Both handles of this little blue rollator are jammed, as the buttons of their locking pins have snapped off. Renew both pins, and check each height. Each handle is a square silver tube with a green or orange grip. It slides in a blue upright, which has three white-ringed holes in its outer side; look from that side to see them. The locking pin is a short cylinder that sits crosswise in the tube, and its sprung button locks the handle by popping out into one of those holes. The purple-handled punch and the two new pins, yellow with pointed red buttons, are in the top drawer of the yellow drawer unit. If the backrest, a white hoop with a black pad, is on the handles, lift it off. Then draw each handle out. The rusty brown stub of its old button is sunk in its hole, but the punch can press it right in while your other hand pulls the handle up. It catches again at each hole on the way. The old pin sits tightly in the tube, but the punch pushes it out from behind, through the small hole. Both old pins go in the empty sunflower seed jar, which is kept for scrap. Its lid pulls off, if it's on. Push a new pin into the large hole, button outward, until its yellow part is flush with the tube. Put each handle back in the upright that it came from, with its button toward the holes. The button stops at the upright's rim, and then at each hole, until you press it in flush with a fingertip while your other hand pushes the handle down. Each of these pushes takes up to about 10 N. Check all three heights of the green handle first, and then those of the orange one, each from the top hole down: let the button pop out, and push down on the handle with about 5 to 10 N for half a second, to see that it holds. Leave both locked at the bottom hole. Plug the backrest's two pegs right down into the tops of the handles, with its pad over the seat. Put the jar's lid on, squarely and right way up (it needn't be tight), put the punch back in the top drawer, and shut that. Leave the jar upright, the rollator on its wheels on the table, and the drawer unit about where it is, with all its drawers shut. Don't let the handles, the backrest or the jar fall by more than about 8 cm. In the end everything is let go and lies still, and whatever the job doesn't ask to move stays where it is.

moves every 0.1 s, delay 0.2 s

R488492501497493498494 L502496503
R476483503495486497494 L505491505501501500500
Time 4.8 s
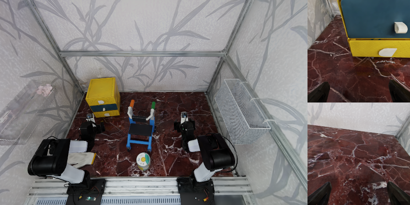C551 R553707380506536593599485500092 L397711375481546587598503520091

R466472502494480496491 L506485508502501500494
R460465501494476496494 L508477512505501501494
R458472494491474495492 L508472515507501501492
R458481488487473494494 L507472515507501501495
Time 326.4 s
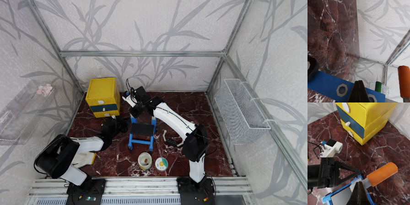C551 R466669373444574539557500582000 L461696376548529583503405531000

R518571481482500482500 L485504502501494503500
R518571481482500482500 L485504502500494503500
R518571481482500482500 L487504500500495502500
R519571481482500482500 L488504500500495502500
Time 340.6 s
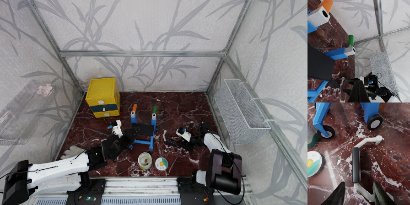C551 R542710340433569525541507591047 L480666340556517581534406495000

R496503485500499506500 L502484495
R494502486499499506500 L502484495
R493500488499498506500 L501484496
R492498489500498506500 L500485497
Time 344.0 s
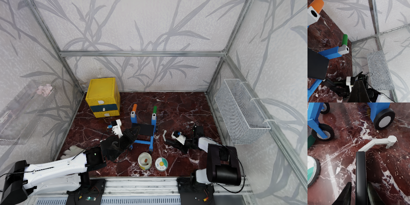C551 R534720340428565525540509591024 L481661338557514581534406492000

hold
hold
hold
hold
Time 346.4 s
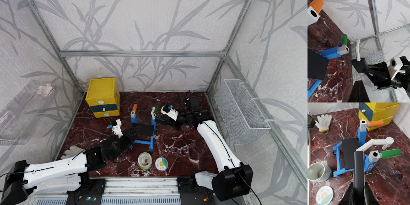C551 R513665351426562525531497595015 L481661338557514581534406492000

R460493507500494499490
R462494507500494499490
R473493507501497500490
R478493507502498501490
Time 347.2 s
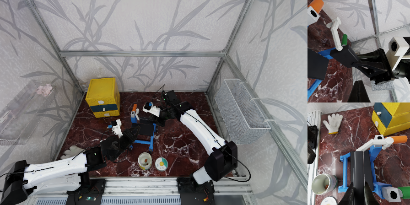C551 R493667353427567510517504598016 L481661338557514581534406492000

R486491507504499502490
R487490507504499503490
R486491505504498503490
R483491505504497503490
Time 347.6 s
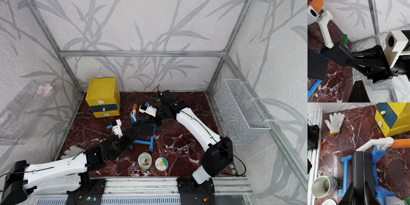C551 R489668353428569507515506599016 L481661338557514581534406492000

R482492504504496504490
R482491504504496504490
R483491503505495505490
R483490502505495506490
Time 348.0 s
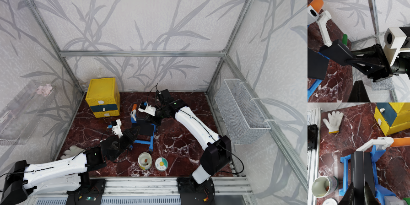C551 R489669354429571507517507598016 L481661338557514581534406492000

R483490502506495506490
R483490502506495506490
R483490502506495506490
R483490502506495506490
R483490502506495506490
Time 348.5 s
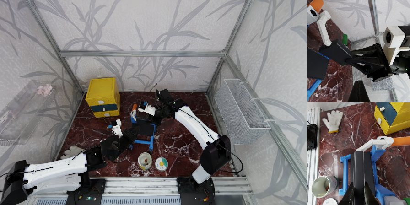C551 R489669354430571507517507598016 L481661338557514581534406492000

R483490502506495506490
R483490502505495507490
R484489502505495507490
R483489502505495507490
R483490501505495507490
R496492498505494507490
R507495496505494507490
R513497494505493507490
R511491494504495506490
R508482496504498504490
R504477497503499503490
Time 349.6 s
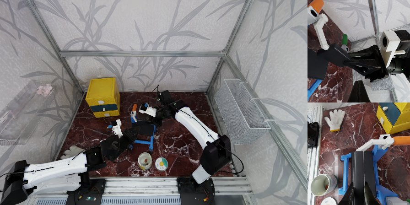C551 R490671353429570504513507599016 L481661338557514581534406492000

R502473497503500503490
R501469499504500503490
R500471499503500503490
R499479500502500503490
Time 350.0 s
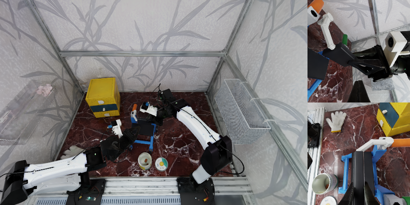C551 R490667353428569505512506599016 L481661338557514581534406492000

R496486499
R495493499
R496495499
R499494500
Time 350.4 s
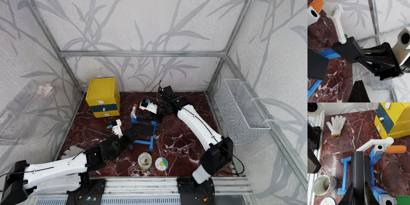C551 R489662354426567507511503599016 L481661338557514581534406492000

R501493500
R501493501
R501493501
R501493501
R501494500
R502495500
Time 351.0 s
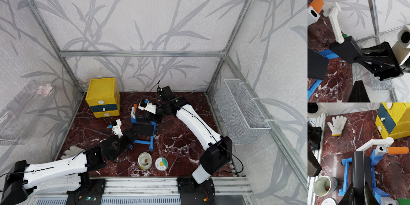C551 R488662354426567506511504599016 L481661338557514581534406492000

R501496500
R501496499
R500496499
R501497499
R501497499
R501497499
R501497499
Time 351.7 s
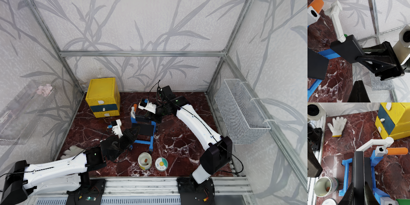C551 R488662353426567506511504599016 L481661338557514581534406492000

R501498499
hold
hold
hold
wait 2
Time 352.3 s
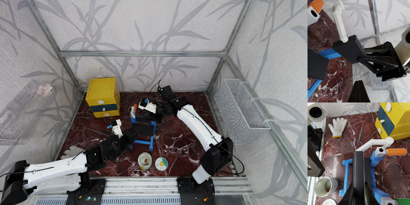C551 R488661353425566506511503599016 L481661338557514581534406492000

R497503504504500501490
R493505507507500503490
R492510507508500504490
R493514506507501503490
R494512505505501502490
R495510504504501502490
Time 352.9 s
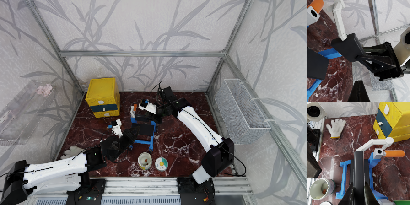C551 R488662354424564509511499599016 L481661338557514581534406492000

R496509503503501501490
R497511501
R498512500
R498513499500500499490
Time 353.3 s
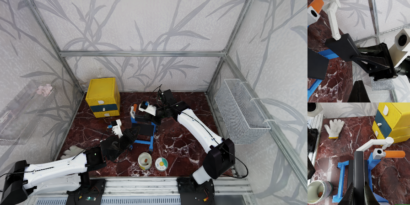C551 R487665354423562511512497599016 L481661338557514581534406492000

R499511500
R498508500
R498508500
R498508500
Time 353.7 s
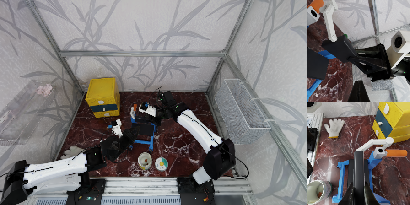C551 R487666354422562511512497599016 L481661338557514581534406492000

R498508500
R498508500
R499507500
R499504501
R500502502
R500502502
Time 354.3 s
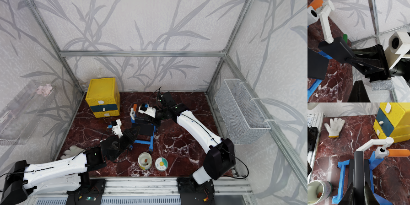C551 R487668354422562510511497599016 L481661338557514581534406492000

R501502502
R501502501
R501502500
hold
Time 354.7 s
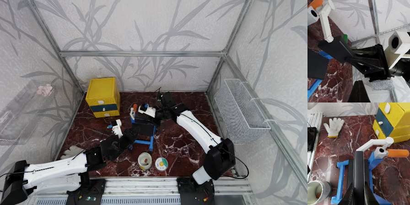C551 R487668354423562511511496599016 L481661338557514581534406492000

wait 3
R500502499499500499490
R500503498499500498490
R500503498
R499503498
R499503499
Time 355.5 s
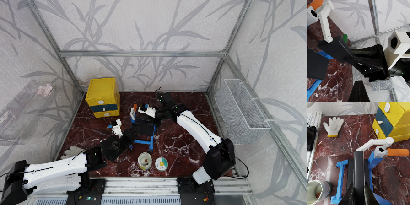C551 R487668354423563511512496599016 L481661338557514581534406492000

R499505500
R500507500
R500508500
R500509501
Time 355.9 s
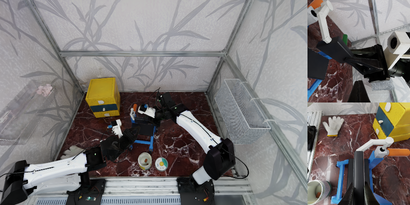C551 R487669354424563511511496599016 L481661338557514581534406492000

R500508501
R500507501
R500504501
R500502501
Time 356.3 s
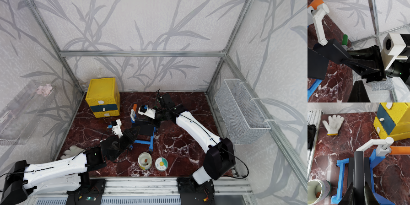C551 R487671354424564511511497599016 L481661338557514581534406492000

hold
hold
hold
hold
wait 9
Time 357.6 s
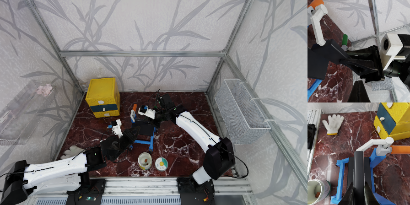C551 R487672354424564511511497599016 L481661338557514581534406492000

hold
R499502500
R499505501
R499507501
R499509501
R499509500
R500508500
R501508499
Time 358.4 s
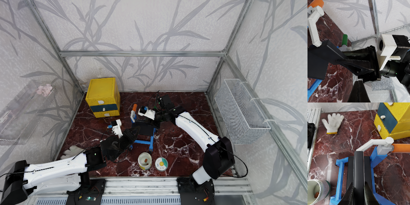C551 R486674354424564511511497599016 L481661338557514581534406492000

R501508499
R501509498
R501509498
R501508499
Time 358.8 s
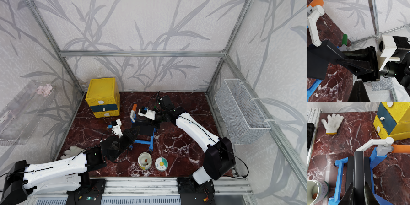C551 R486674354423563511511495599016 L481661338557514581534406492000

R501508499497500498490
R501509499497500498490
R500508499497500498490
R500508499497500498490
R501508499497500498490
R501508499497500498490
R501508499497500498490
R501508499497500498490
R501508499497500498490
R500508499497500498490
R500508499497500498490
R503512496495501496490
R506516494493501494490
R507521493491502492490
R509526491488502491490
R509526492488502491490
R508526492489502491490
R505520495492502494490
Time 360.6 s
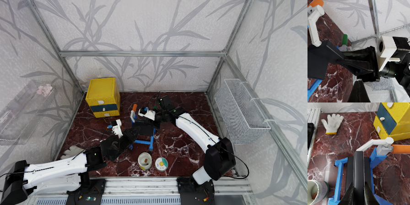C551 R486674354423563512511495599016 L481661338557514581534406492000

R503513497495501496490
R502508498497500497490
R501503499498500498490
R501504499498500498490
R501504499497500498490
R501504499497500498490
R501504498497500498490
R501504498497500498490
R501504499498500498490
R501504499498500498490
R501504499498500498490
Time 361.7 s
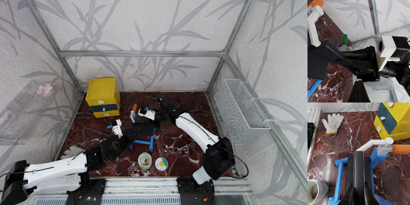C551 R486674354423563511511495599016 L481661338557514581534406492000

R501504499498500498490
R501504499498500498490
R501504499498501498490
R501504499498501498490
R501504499498500498490
R501504499498500498490
R501504499498501498490
R501504499
R501504499
R502504498498501498514
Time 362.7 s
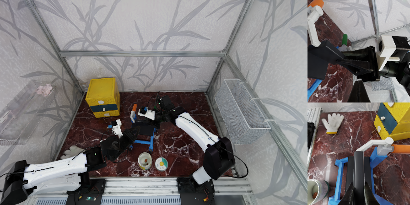C551 R486674354424564511510496599016 L481661338557514581534406492000

R502503498498501498507
R502502497498500498527
R503497495498500499520
R510490492498499499519
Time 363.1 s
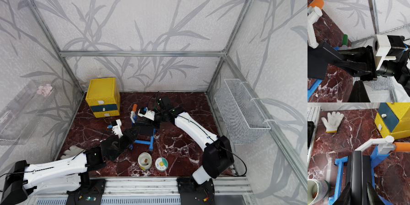C551 R486676354424565510510497599029 L481661338557514581534406492000

R517481491498499499508
R522473491499499499512 L502502498499502501500
R525465493502499500508 L503504497499503502500
R531467485506498501511 L500515493497507505500
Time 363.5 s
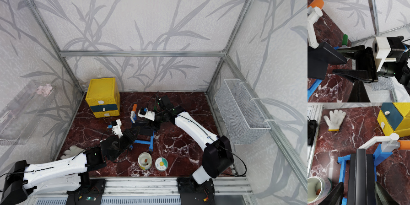C551 R488676352426567507509500600053 L481661338557514581534406492000

R536470476511497502507 L497526490494510509500
R537473471513496503500 L494532487493512511500
R532485468513493502507 L490536487492512512500
R527497467512491501507 L488539485492512512500
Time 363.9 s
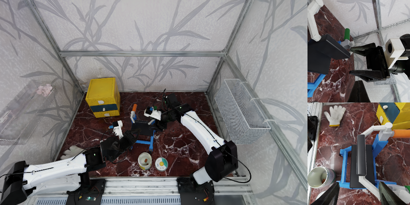C551 R498672350428569509511499599065 L482665336562519576537407493000

R521503469510490502500 L488538485492512512500
R515509471509489502507 L488537484492512511500
R510511475508488503507 L488535484492511510500
R506515476507487503500 L488534484492511510500
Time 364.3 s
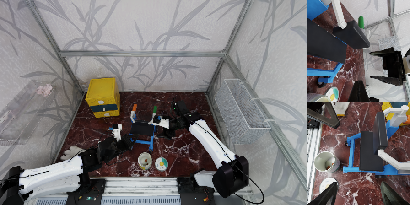C551 R508676341431572509506494600073 L478675333567531567545411496000

R504517478506487503507 L487533483492511510500
R503517478506487503507 L486532483492511509500
R503517480506487503500 L486532482492511509500
R503517481507488503506 L486533481491511509500
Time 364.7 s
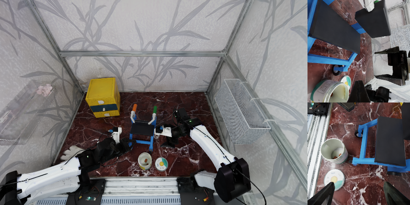C551 R511688332433575499495497600083 L474685328570542557553415498000

R504517482507488503506 L485534479491511509500
R505518482506489503500 L484533479491511509500
R506518483506489503500 L483534477491511509500
R507520483506489503500 L483533477490511509500
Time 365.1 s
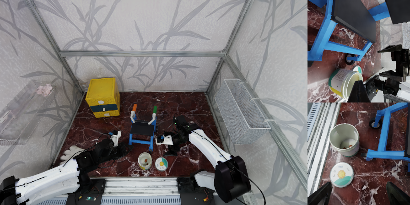C551 R514699324437577490485500599090 L470694324571552547559419500000

R507519484506490503500 L484532477491511508500
R504511491506492503500 L488524482493508506500
R502507493505494503500 L489519485494506505500
R502505495505495503500 L490515489495504504500
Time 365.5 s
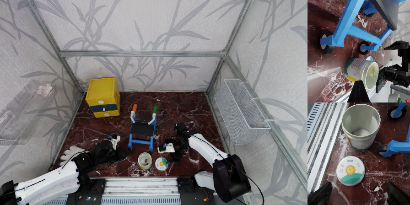C551 R518709317440578483476502597090 L465703318571561535565424502000

R503506492503496503500 L490513492496502503500
R503505493502497502500 L491513493497502503500
R502503496503498502500 L492511494497502503500
R501501498503498503500 L493509495498501502500
